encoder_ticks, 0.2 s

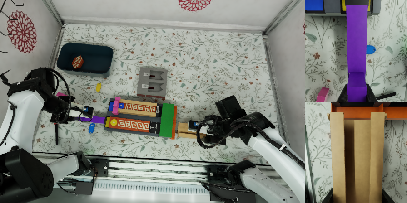R joints 24 66 41 -57 -18 -59, 158 -176 87, 2 34 -94, 100 -7 0, 56. L joints 19 79 55 -71 10 112, 193 341 107, -2 -20 -98, -100 7 1, 20. Camera 25 37 800, 34 0 -94, 5 -100 2
2325,2799,2514,1397,1840,1372,56,2265,2945,2672,1240,2165,3328,20

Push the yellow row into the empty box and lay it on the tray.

2339,2799,2514,1407,1843,1388,40,2262,2946,2664,1250,2165,3324,4
